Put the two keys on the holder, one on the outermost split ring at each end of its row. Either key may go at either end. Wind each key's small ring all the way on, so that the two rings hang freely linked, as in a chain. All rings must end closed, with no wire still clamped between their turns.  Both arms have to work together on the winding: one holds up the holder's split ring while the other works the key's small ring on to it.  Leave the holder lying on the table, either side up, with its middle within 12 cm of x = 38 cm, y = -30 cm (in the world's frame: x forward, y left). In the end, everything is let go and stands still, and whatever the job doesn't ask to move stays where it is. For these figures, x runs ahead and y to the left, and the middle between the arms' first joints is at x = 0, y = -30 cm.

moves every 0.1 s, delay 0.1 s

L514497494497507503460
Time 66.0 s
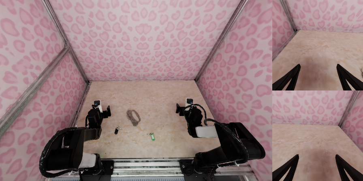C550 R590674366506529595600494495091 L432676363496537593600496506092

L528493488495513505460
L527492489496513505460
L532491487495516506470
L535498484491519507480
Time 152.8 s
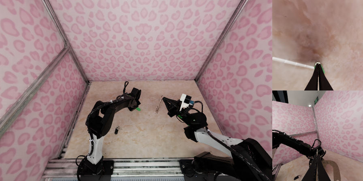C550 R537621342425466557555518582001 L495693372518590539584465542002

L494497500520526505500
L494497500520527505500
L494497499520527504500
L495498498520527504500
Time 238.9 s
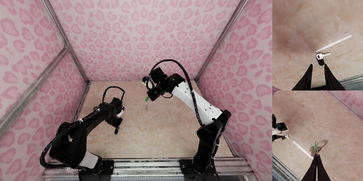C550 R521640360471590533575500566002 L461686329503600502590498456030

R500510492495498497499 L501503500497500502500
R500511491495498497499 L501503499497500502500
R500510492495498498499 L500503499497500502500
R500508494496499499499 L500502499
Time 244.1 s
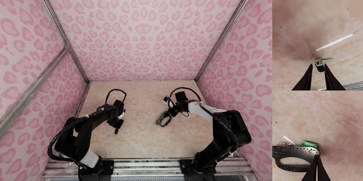C550 R563691358472591530575501567001 L461693328501600499590498456030

R504504498
R503504498
R502503498
R501502498
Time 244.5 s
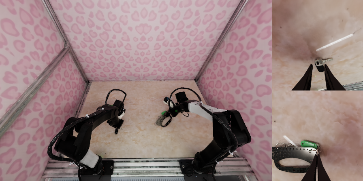C550 R564692358472591530574501567001 L461693328501600499590498456030

hold
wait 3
L500502501
L500504502
L500506501
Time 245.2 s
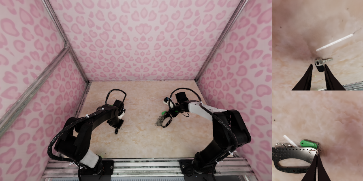C550 R564692357472591529574501567001 L462693328501600499590498456030

L500507501
L500507500
L500507501
L500507500
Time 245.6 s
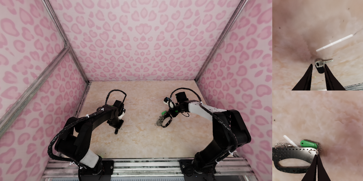C550 R564692357472591529574501567001 L462694328502600500590498456030

L500507500
L500506500
L500506500
L500505500
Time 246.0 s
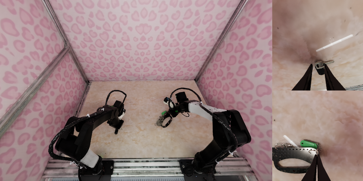C550 R564692357472591529574501567001 L462695328502600500590498456030

L500505500
L500504499
L500504499
L500503499
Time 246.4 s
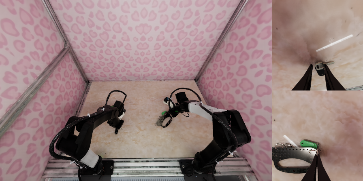C550 R564692357472591529574501567001 L462696328501600499590498456030

hold
hold
hold
hold
R500500500500500500535 L498500501
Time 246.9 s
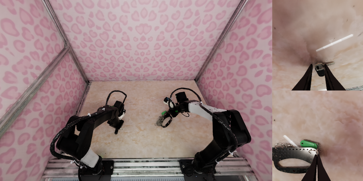C550 R564692357472591529574501567001 L462696328501600499590498456030

R500500500500500500535 L497499501
R500496500500500500523 L496499502
R500492500 L496498502
R498483498499493497500 L496497502
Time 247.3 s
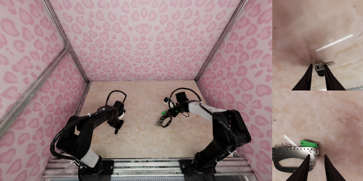C550 R564692357472592529574502567035 L461696328502600499590498456030

R495475497499486495500 L496496503
R490469497501480493500 L496495504
R487469493501477492500 L495494504
R483477484500475491500 L495493504
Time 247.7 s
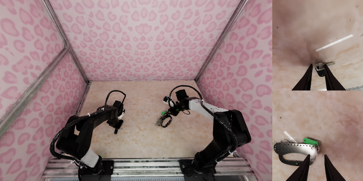C550 R563687356473593523565500576035 L460696329502600499590498457030

R481481481500474490500 L496492504
R481484480500474489500 L497492503
R481485482501474489500 L498493504
R481486483502475489500 L499493504
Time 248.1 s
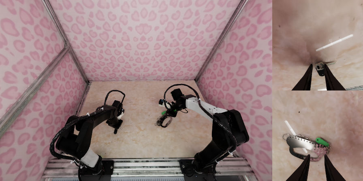C550 R556684350475596513544499590035 L459696329501600498590498457030

R482489483501475489500 L500493504
R482492483501475489500 L500493504
R482494484501475489500 L500493504
R483497484500475489500 L500495502
